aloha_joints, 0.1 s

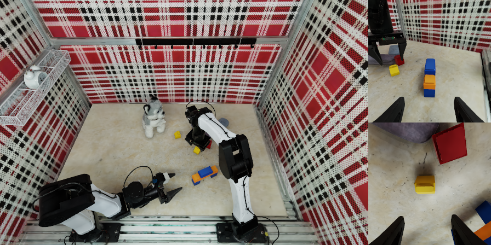R joints 24 122 104 -72 -2 59, 376 -133 79, -1 3 -100, -58 -81 -1, 60. L joints -63 92 13 72 0 1, 173 -32 121, 45 -88 -13, -89 -45 0, 66. Camera -119 -73 887, 63 1 -78, 0 -100 -1
[-1.092, 1.606, 0.224, 1.255, 0.001, 0.012, 0.70, 0.426, 2.132, 1.823, -1.265, -0.028, 1.032, 0.63]

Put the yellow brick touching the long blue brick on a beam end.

[-1.092, 1.606, 0.224, 1.255, 0.001, 0.012, 0.70, 0.417, 2.190, 1.860, -1.255, -0.004, 0.989, 0.63]
